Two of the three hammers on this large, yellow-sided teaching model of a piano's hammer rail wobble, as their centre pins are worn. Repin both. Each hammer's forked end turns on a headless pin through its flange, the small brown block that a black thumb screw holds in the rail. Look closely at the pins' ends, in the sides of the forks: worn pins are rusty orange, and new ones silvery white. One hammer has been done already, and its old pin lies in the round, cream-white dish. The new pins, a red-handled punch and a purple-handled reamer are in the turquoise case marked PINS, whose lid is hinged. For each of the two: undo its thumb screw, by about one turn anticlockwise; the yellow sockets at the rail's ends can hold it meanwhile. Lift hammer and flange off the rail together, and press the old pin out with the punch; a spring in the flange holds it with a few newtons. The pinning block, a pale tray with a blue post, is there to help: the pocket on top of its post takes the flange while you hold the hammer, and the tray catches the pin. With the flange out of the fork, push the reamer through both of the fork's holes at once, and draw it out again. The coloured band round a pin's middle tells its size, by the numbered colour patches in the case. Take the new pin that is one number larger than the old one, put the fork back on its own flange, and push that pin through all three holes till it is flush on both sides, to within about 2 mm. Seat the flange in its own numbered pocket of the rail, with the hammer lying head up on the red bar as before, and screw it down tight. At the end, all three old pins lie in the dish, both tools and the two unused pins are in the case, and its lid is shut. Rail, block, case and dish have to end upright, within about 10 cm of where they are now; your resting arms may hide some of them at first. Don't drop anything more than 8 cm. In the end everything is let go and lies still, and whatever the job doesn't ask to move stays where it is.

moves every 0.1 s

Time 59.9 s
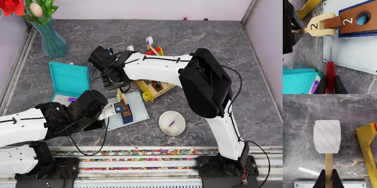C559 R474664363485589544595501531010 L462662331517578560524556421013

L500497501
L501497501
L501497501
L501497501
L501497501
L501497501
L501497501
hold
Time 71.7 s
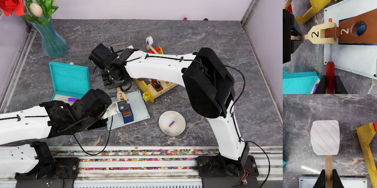C559 R474662362483589542595504531009 L466660331518577561525556421013

R505506506500502497492 L497505502
R505506506500502497492 L497505502
R505506506501502497492 L497505502
R505506506501502497492 L497506502
R504506505501502497492 L497506501
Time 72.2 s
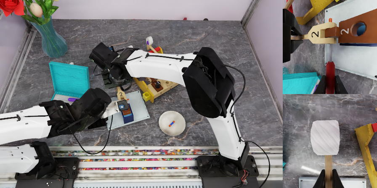C559 R475662363483589542595504531009 L466660332519577561526556421013

R504507504501501497492 L497506500
R503507502500501497492 L497506498
R502508501500501497492 L496506497499500503490
R501508500 L496506497498500503490
R501508500 L495506497498499503490
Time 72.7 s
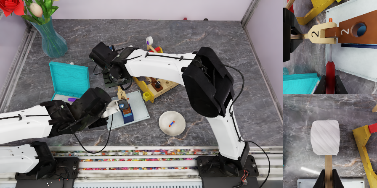C559 R475662364485589543596502529009 L466660333519577561526556422013

R501506500 L495504497499499503490
R501503500 L496503498
R501502500 L496502498
R501502500 L496502498
R501502500 L496502498
R501502499 L496501498
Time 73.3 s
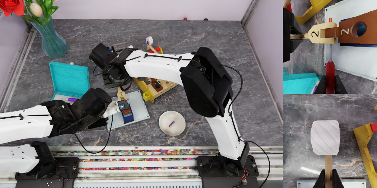C559 R475663363485589542596502529009 L466661332518577561526556421013

L497501499
L497501499
L497501499
R501502500 L497501499
R501502500 L497501499
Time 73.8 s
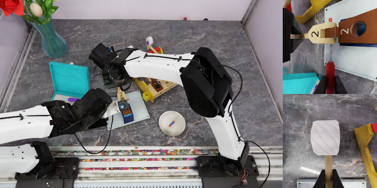C559 R475663363485589543595502530009 L466661332518577561526556421013

R501501500 L497501499
R502502500 L497501499
R502502500 L497501499
R502502500 L497501499
R502502500 L497501499
R502502500 L498501500
R502502500 L498501500
R502502500
R502501500
R502501500
R502502500 L498501499
R502502501 L498502499
R502502501 L498502499
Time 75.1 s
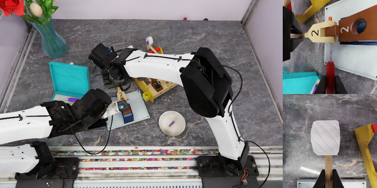C559 R475663363485589543595502530009 L465661332517577561526556422013

R502502501
R502502500
R502502501
R502502501
R502502500
R502502500
R502502500
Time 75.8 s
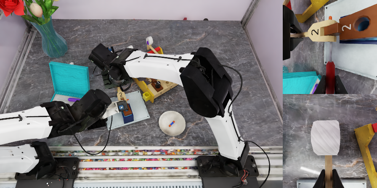C559 R475664363485589543595502530009 L465661332517577561526557422013

R502501500
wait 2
L500499500499501501490
hold
L500498501
L501497501
L503497502
L505496502
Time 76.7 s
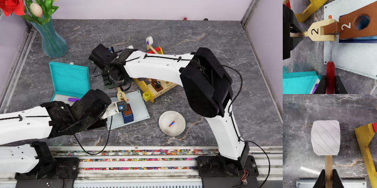C559 R475664363485589543595502530009 L465661332517577561525556421013

L506496502
L506496503
L507496503
L508496504
L509496504
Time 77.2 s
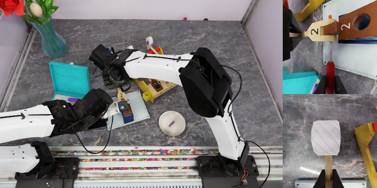C559 R475664363486589543595501530009 L465662332516578560524556421013

R499498500 L508496504
R499497500 L508496503
R499497500 L508496502
R499497500 L508495503
R499497500 L507495502
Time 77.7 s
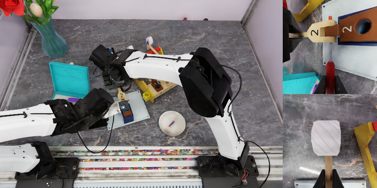C559 R475665363486589542596501530009 L465662332515579560524556420013

R499497500 L507495502
R498497500 L507495502
R499497501 L507495503
R498497501 L506495503
R498497501 L505496502
R497497500 L505496502
R498497501 L505496502
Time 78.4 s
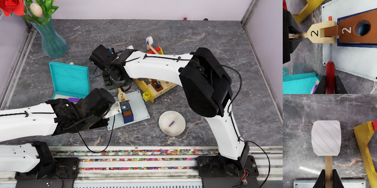C559 R476665363486590542596501530009 L466662332515579559523556420013

R498496501 L504496503
R497496501 L504496502
R497497501 L504496502
R498497501 L504496502
R498497501 L504496502
R498498501 L503497502
R499498501 L503497502
R499498501 L502498502
L502498502
L502498502
L502498501
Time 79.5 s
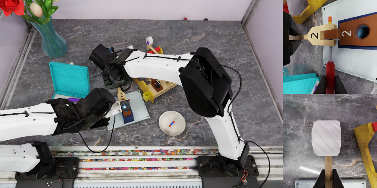C559 R475664363486590542595501530009 L467662332516579560523556420013

L502498501
L501498501
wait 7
L502498501
L504498502
L505497503501500498490
L507497504
L508497504
L510498505
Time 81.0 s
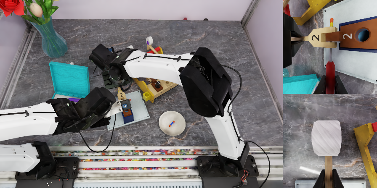C559 R475664363486589542595501530009 L467661333516578560524556421013

L511498505
L512499504
L510499503
L509500502
L506499502
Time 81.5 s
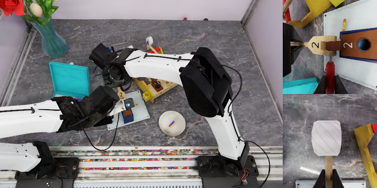C559 R475664364485589543595502530009 L470661334517578560524556420013

L505499501
L504499501
L504499501
L504499501
L503499501
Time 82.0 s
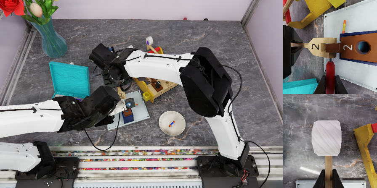C559 R475664364485589543595502530009 L471661334517578560524556421013

L502499500
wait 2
L498500500
L494501499499500500490
L491501497
L488501496
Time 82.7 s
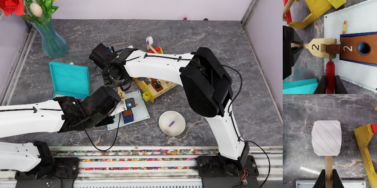C559 R475663364485589543595502530009 L471661334517578561525556421013

L483502494499501501490
R500504499 L478504492
R501506500 L474506490498501503490
R503508502 L472508490498500504490
R507509504500499496491 L472508490498500505490
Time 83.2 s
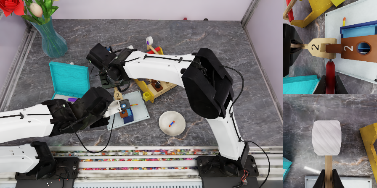C559 R472661361480589542595507530010 L468659332521577561525556421013

R511509505500500494491 L471509491498499505490
R512510505500500494491 L469509490498498505490
R513510505500500493491 L466511490497498506490
R513510505500500493491 L469513490497498507490
R512510503500500494491 L474515492496498508490
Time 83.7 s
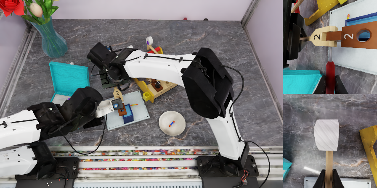C559 R472661362481589542595506531010 L463657332523574563527557422013

R510510502499500495491 L479517492496499508490
R507508501500501496491 L481516493496499508490
R504506500 L482515493496499507490
R502504499 L483514493496499507490
R498501495 L483514494497498507490
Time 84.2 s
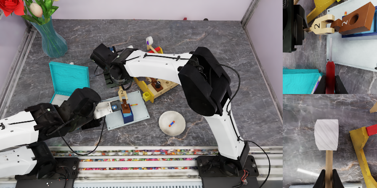C559 R477665366489589544596498528009 L462658330523576561525556421013

R491495489498498504491 L484513496497497507490
R489493489497498505491 L488509498498498505490
R490493489497498505491 L493503501500498503490
R490493490498498504491 L497501501
R492493492498498504491
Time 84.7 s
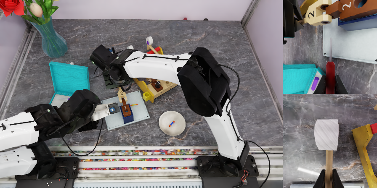C559 R476666364487589543595499530009 L458661330518578559524555420013

R495492495499499503491
R498492499
R499492500
R499493500
R500495501
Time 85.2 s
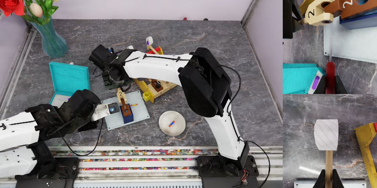C559 R475665363486590542595501531009 L458661330517578560524556420013

R500497501
hold
hold
hold
L497504489489511500490
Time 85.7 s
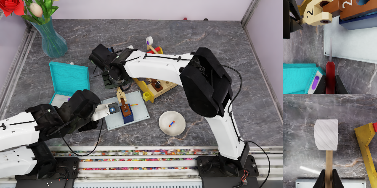C559 R475664363485590542595502531009 L458661330518579559524555420013

R500500501500500501491 L494508478478521500490
L475497483469529496490
R500500501499499501491 L463482490466535491490
L447479507467536489490
R500501501499498501491 L442487514469540489490
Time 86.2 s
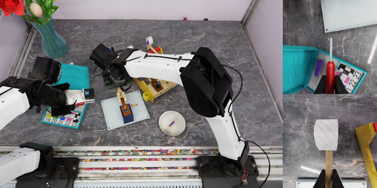C559 R475664363484590541595503531009 L437659335524594526513523404013

R500501500 L450509512474538490490
R501500500 L456517514482532491490
L479516504491524492490
L494511499496516492490
L503504494498509493490
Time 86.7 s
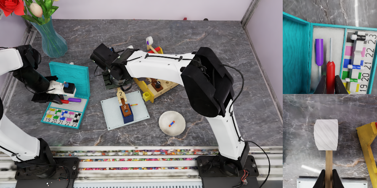C559 R475664363483590540595504532009 L422668341531595496487500401013

L504499495499505494490
L505496496499503494490
L505496496499502494490
L505496496498501494490
L505496496498500494490
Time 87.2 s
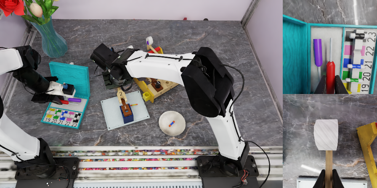C559 R475664363483590540595504532009 L422669341532595496484501401013

L505496495498500495490
L504496496498500496490
L503497497
L501498499
hold
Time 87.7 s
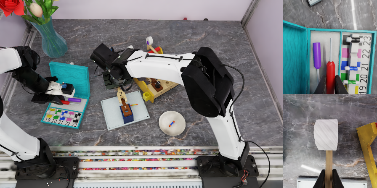C559 R475664363483590540595504532009 L423668340536593495484501401013

hold
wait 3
R500499503501500500492 L499507502501500501490
R499498506503500500492 L499513504
R498497509504500501492 L499515503
R497496510505501501492 L499516501
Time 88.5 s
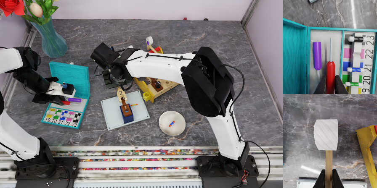C559 R474664364482589542594504533009 L423670341536593494484500401013

R497494512506501502492 L500513498
R497493513508501502491 L500512497500500501490
R496490513509501502492 L500509498
R496487513510501503492 L500507498
R496486512510500503492 L500506498
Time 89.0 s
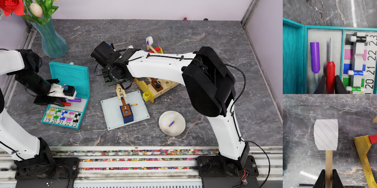C559 R474661367480585549595504532009 L423672341536593494484500401013

R496486510510500503492 L500505498
R502489512506499501492 L500505497
R508492515502499500492 L500505497
R513493518 L500504498
R514493520499501500492 L499502500
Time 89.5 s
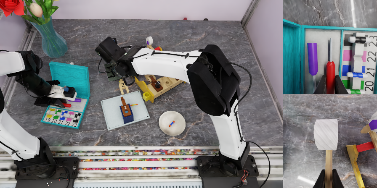C559 R477659373480582553595503532009 L423673340536593494484500401013

R507494512
R499495504
R494494499
R491493497
R491493498
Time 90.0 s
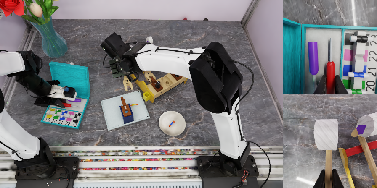C559 R480659376481583553595502530009 L423673340536593494484500401013

R492493498
R492494498
R495498497
R497500497
R498501498
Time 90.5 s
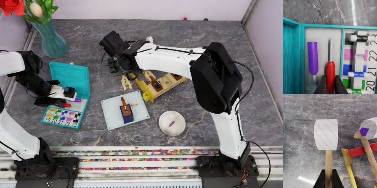C559 R479657376479583552595504532009 L423673340536593494484500401013

hold
hold
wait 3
L501500499500500500514
L501500500500500500509
L501500500500500500507
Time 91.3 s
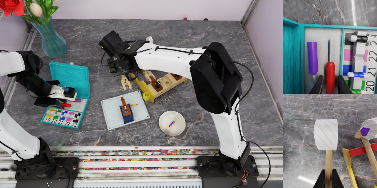C559 R478657376479583552595504532009 L423673340536593494484500401022

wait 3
L501491495498500499500
L501483490495499499500
L502469488493496500500
L502458488491492502500
L501444495491481506500
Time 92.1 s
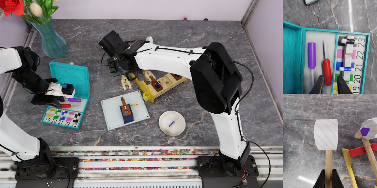C559 R478657376479583552595504532009 L423665338535593491490495401022

L501436499489470510500
L502446503490460512500
L501460505490454513500
L501476502490449513500
L500483503491447513500
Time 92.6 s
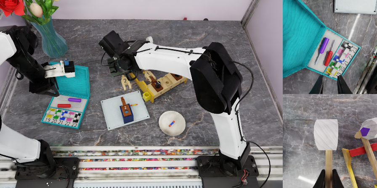C559 R478657376479583552595504532009 L425649340523597495536487408022

L500486505493446513500
L499486508496446513500
L499487509497445513500
L499488509498445513500
L500489510500445513500
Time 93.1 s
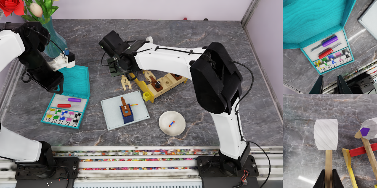C559 R478657376479583552595504532009 L426647341511599496581489442022

L500490511501445513500
L500492511504445512500
L499493512506444511500
L499495512508444511500
L499496513510445511500
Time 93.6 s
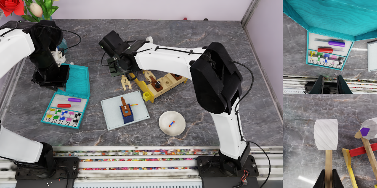C559 R478657376479583552595504532009 L429646341497600498600503508022

L500497514512445511500
L499498514513445511500
L499501514514445511500
L499503514515445511500
L501508517517445510500
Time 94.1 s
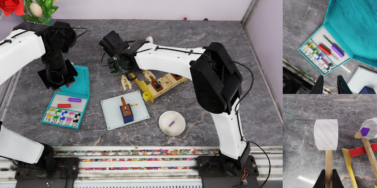C559 R478657376479583552595504532009 L431646343484599503575510565022

L502512519518446510500
L502526520519448508500
L503538520520450507500
L501544515516461506500
L501542513514471505500
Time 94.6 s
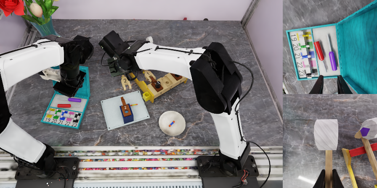C559 R478657376479583552595504532009 L434659345473596504529504596022

L499532509509482505500
L497524505505489505500
L497513506504494504500
L496507506504497503500
L496502507503499503500
